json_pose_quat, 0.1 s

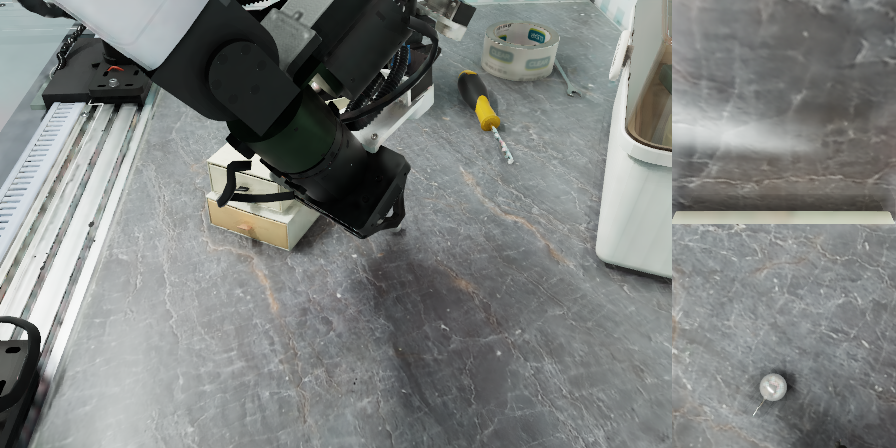R 303 -94 51, 44 41 -80, 69 -73 0, 29. L 352 207 25, -2 1 -100, 38 -93 -1, 79. Camera 247 -517 388, 4 77 -64, 100 -6 -1
{"right": {"position": [0.303, -0.094, 0.051], "rotation": [0.117, -0.881, -0.350, -0.297], "gripper": 0.029}, "left": {"position": [0.352, 0.207, 0.025], "rotation": [0.006, -0.981, -0.192, 0.007], "gripper": 0.079}}

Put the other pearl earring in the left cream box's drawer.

{"right": {"position": [0.296, -0.099, 0.049], "rotation": [0.128, -0.869, -0.367, -0.305], "gripper": 0.030}, "left": {"gripper": 0.077}}
